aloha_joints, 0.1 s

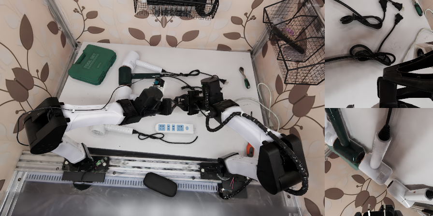R joints 24 72 39 -10 -30 107, 275 -92 141, 38 72 -58, -80 -7 -60, 27. L joints -57 90 51 3 -4 -45, 258 -59 141, 51 -63 -58, -34 -77 54, 40. Camera -131 -35 833, 47 2 -88, 5 -100 1
[-1.000, 1.569, 0.896, 0.054, -0.078, -0.783, 0.43, 0.416, 1.252, 0.682, -0.174, -0.530, 1.869, 0.29]

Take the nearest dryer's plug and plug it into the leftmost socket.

[-1.001, 1.597, 0.930, 0.070, -0.085, -0.788, 0.42, 0.416, 1.252, 0.682, -0.174, -0.530, 1.869, 0.18]
